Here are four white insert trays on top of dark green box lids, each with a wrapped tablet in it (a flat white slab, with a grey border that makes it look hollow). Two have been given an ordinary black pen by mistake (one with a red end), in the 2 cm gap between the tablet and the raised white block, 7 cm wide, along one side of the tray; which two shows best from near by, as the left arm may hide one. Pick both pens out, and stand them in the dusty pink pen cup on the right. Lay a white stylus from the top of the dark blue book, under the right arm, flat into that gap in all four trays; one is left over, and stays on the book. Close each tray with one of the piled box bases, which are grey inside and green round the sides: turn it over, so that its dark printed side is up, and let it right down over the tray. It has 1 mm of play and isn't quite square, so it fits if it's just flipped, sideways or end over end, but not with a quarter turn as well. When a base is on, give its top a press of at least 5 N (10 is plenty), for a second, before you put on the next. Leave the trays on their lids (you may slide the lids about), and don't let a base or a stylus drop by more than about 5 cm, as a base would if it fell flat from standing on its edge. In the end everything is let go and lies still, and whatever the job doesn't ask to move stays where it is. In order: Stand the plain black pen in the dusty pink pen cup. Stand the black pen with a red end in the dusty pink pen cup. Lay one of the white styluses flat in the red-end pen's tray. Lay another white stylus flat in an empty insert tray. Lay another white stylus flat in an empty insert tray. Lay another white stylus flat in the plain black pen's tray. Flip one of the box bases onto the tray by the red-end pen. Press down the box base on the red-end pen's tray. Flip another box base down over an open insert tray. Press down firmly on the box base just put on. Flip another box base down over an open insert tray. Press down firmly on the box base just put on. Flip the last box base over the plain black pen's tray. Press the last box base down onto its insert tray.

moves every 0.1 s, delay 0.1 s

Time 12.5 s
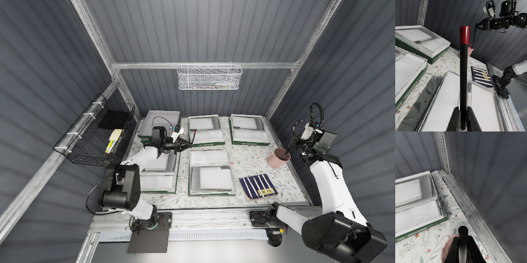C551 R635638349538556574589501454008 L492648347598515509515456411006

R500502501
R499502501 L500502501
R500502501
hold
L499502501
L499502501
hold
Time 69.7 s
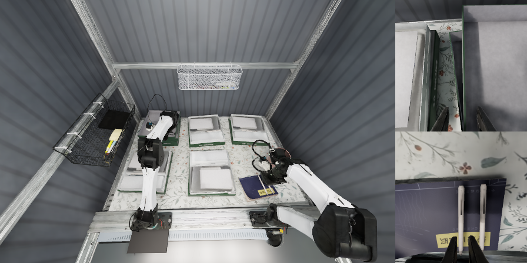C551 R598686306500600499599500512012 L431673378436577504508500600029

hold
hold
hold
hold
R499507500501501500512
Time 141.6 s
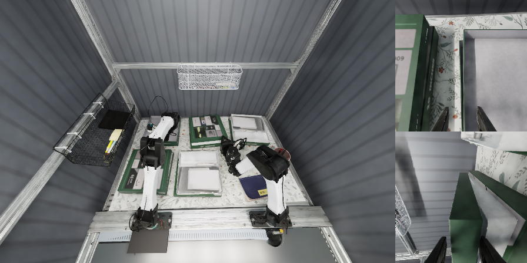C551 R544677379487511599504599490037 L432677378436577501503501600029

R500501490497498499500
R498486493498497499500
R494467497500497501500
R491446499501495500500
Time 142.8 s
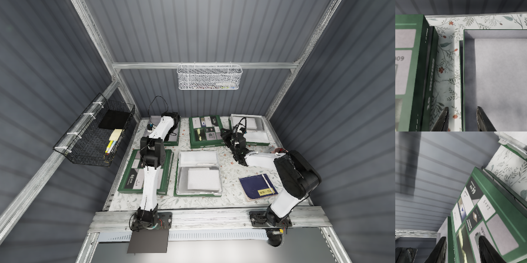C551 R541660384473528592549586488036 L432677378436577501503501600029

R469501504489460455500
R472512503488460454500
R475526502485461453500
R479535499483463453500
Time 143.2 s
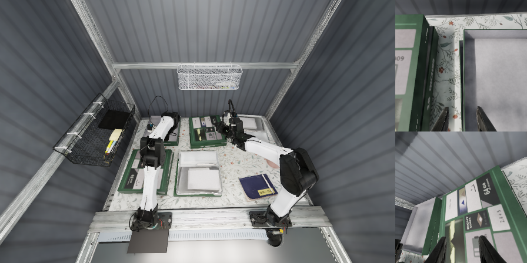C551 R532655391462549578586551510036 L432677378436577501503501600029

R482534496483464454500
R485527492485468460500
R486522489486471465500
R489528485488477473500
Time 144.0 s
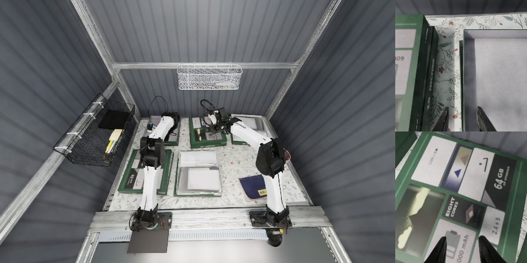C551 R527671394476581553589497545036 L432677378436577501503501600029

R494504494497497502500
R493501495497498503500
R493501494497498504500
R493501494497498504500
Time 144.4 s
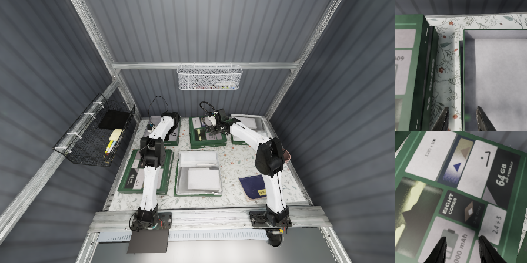C551 R528672394476581553589496546036 L432677378436577501503501600029

R493502494497498504500
R493500495497498504500
R494500496497499503500
R495500496498499502500
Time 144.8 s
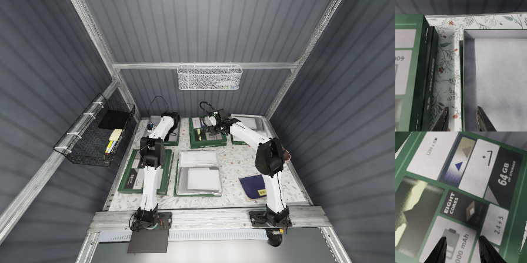C551 R527672394475582552588497547036 L432677378436577501503501600029

R497500497
R498499499
hold
hold
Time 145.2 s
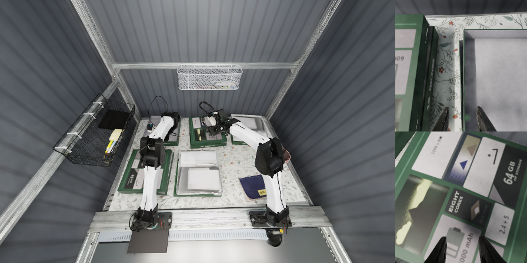C551 R526673392473582551588499548036 L432677378436577501503501600029

R500498501
R500498502
R500498502
R500498502
R500498502
R500499502
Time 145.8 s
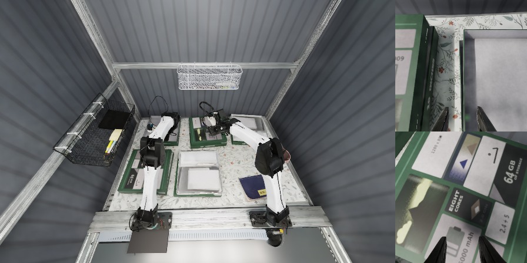C551 R526673392473582550588500547036 L432677378436577501503501600029

hold
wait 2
R500508500 L501509500
R500515500 L502519501
R500521500 L502527501
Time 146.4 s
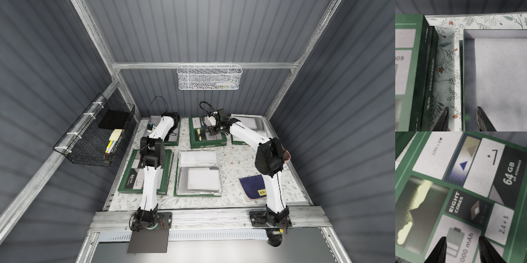C551 R526672393473582551588499547036 L432678378436577501503501600029

R501526499 L502531503
R501526498 L503528504
R501522499 L503525504
R501517499 L502520503
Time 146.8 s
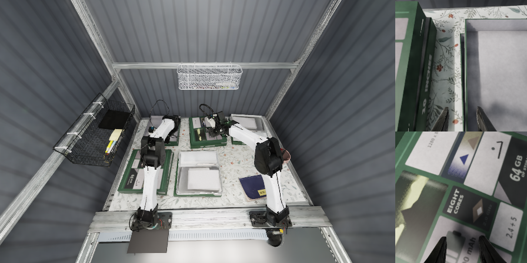C551 R526678393473582550588500547036 L432684378436577501503501600029

R500515500 L502516502
R501517499 L502513501
R501520498 L502513500
R502524497 L502513500
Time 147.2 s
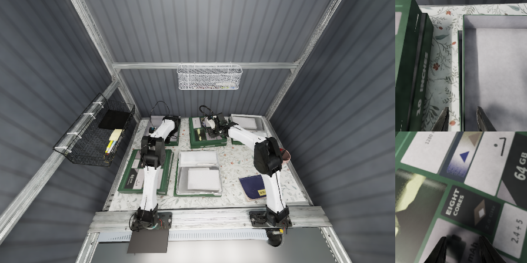C551 R525681393473581551588500547036 L432685378436577502503499600029

R502526498 L502513499
R502531498 L502512499
R502538497 L501511498
R503543495497500499500 L500510498
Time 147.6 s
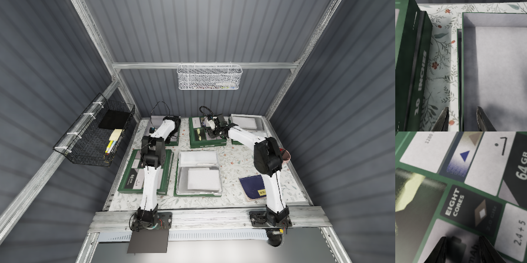C551 R525681394472580553588500547036 L432686379436577503503499600029

R504549493496500498500 L500506499
R500500500500500500500 L500500500
L500500500
R501496498
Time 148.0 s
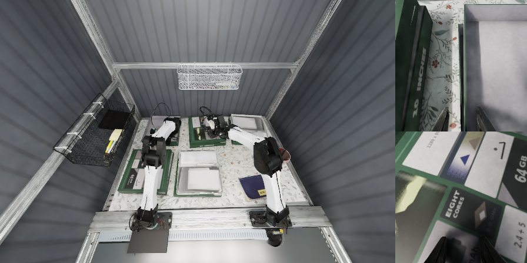C551 R524681395470577556588500547036 L432689378436577501503501600029

R501497499
R501498499
hold
R501501498
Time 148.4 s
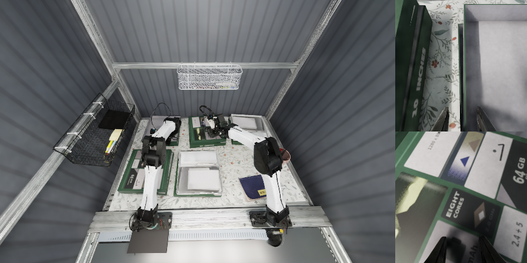C551 R524680395470578555588500548036 L432689378436577501503501600029

R501501498
hold
hold
hold
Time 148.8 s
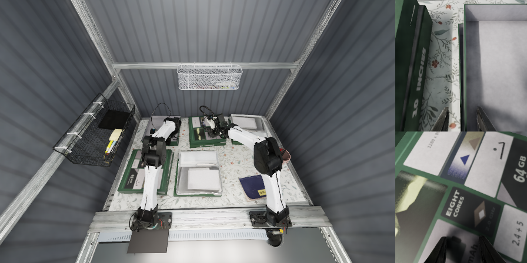C551 R524680395470578555588500548036 L432689378436577501503501600029

R503494498499500499500
R506488497498501499500
R517484491493502497500
R528481486489504495500
R535485481486505493500
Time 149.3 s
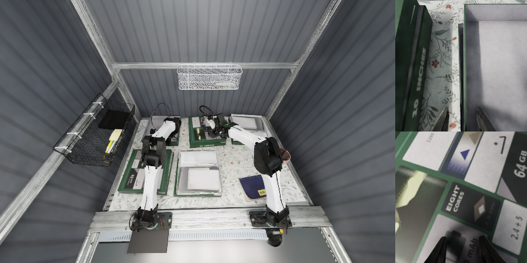C551 R526679393473582550588500547036 L432689378436577501503501600029

R541491479484506493500
R533496482488505494500
R523499486492503496500
R512500491497502498500
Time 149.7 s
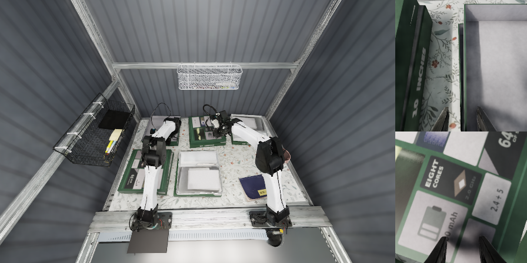C551 R535680389480590540590500543036 L432689378436577501503501600029

R508500495
R507503495
R507505495
R508509494
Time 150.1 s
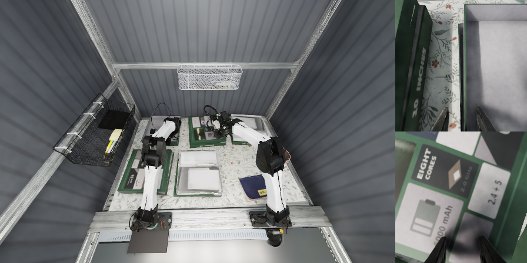C551 R536681388481590539590500543036 L432689378436577501503501600029

R508513492
R509516491
R509520490497501499500
R510524488496501498500
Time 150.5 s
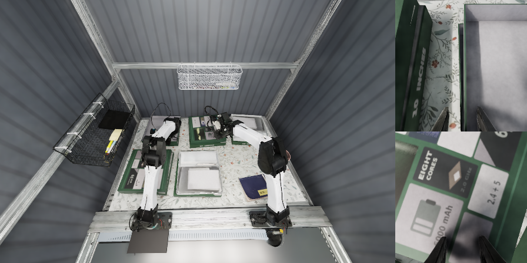C551 R536681388480588542590500543036 L432689378436577501503501600029

R510527487495501498500
R510531485494501498500
R511535484493501497500
R511539482492501497500
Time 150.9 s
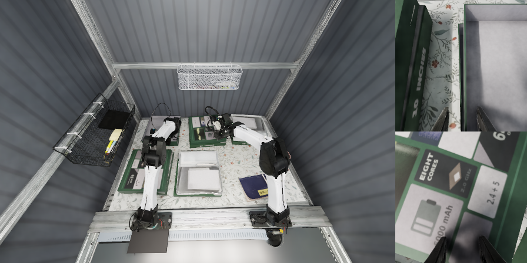C551 R536681388478586545590500543036 L432689378436577501503501600029

R512542481491501496500
R513546480491501496500
R513550478490501495500
R513550478489501495500
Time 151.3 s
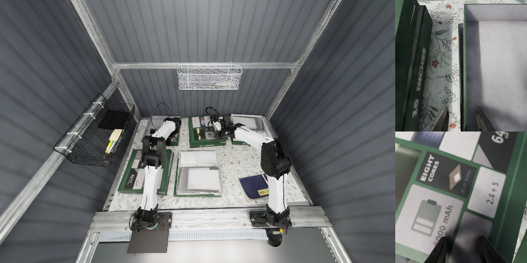C551 R536681388477585548590500543036 L432689378436577501503501600029

R513550478487501494500
R514549479486501494500
R514549479486501494500
R514549478486501494500
R513549478486500494500
R513549478486500494500
R513549478486500494500
R513549478486500494500
R513549478486500494500
R508525487486500494500
R504501496486500494500
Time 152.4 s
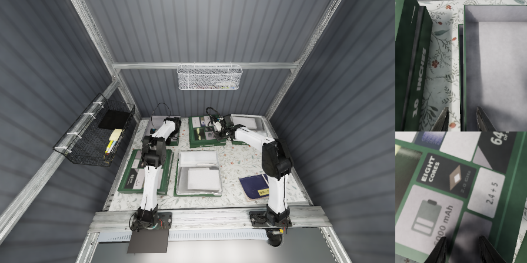C551 R536681388477584549590500543036 L432688378436577501503501600029

R504487497487500494500
R505474497491501496500
R507471491494501497500
R508474491495501498500
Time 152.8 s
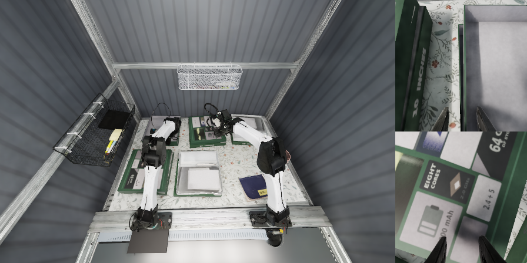C551 R535674390480588543591500543036 L432688378436577501503501600029

R508487490495501498500
R508495492496501498500
R506499494497501499500
R505498497
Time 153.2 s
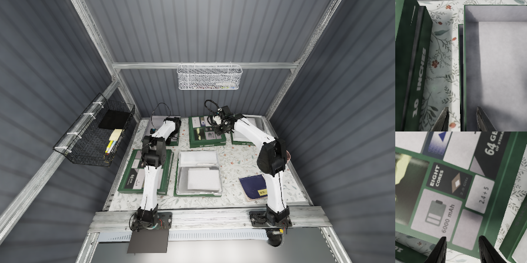C551 R536671388481590540591500542036 L432688378436577501503501600029

R505497499
R504497499
R503496500
R501496500
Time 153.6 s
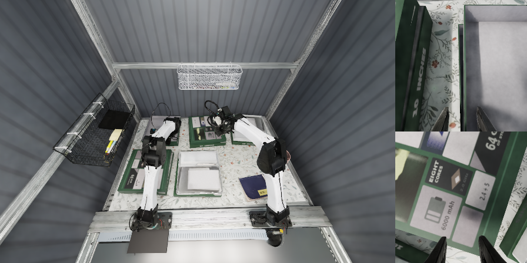C551 R537672387482591538591500542036 L432688378436577501503501600029

R501496500
R501496501
R501496501
R501496501
R501496501
R501496501
R500496501
R500496500
R500496500
R500497500
R500497500
R502492498500501504525 L500500500500500500470
R505488496499501508525 L500500500500500500470
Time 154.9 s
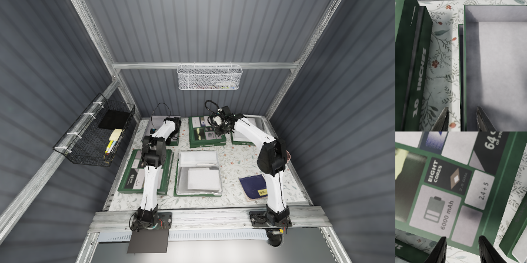C551 R537671387482591538591501542042 L432688378436577501503501600020

R510482491498503515514 L500500500500500500488
R513481487496504520500
R514478483494505527500
R512475482493505533500
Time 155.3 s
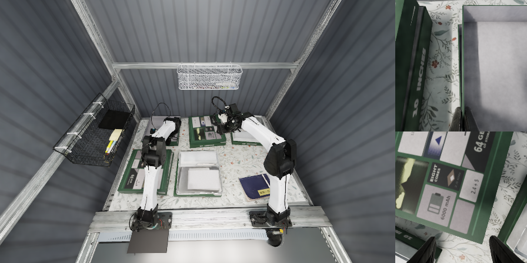C551 R542664385472588539592513537061 L432688378436577501503500600002

R510473480492505537500 L500489500502500500498
R508470479492505539500 L500477500505500500498
R506470479492505541500 L500458500509500500498
R506472478493504542500 L500441503513500500498
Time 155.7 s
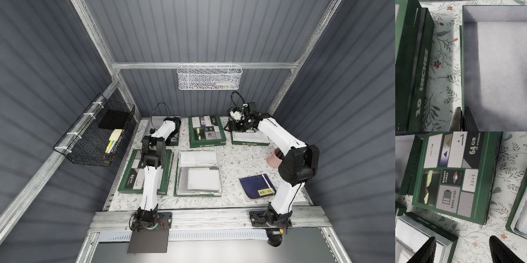C551 R551654380449577538586544526061 L432687377436577501503501600002

R506475478493504542500 L502430505516503500498
R507476480493503542500 L504427505516506501498
R507477481494503543500 L511433503514516502498
R509478482495503543500 L517441500511526504498
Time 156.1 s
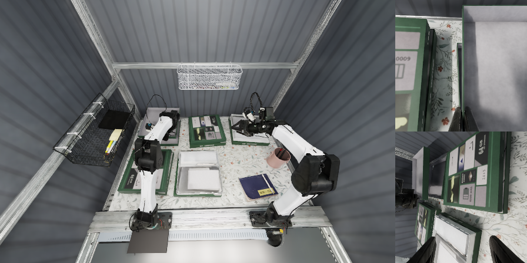C551 R558647374427555540564575513061 L434667376438578513506488599002

R508481483496502539500 L523456498507535505498
R507479486498501535500 L527465504506540506498
R503480490500500528500 L530471510506543505498
R502482491501499523500 L533474513505544504498
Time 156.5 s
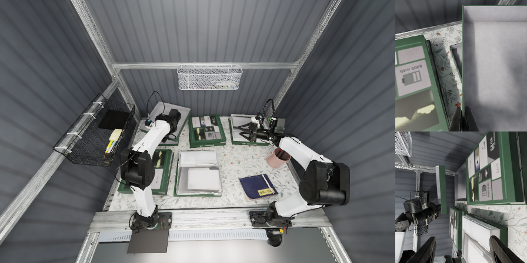C551 R563643369415530544534594502061 L440655369444576533538489592002

R501485493502498517500 L535474516505545503498
R501488494502498514500 L537473518506546503498
R501492495501499511500 L539473522506547502498
R500495495501499510500 L541473525506547502498
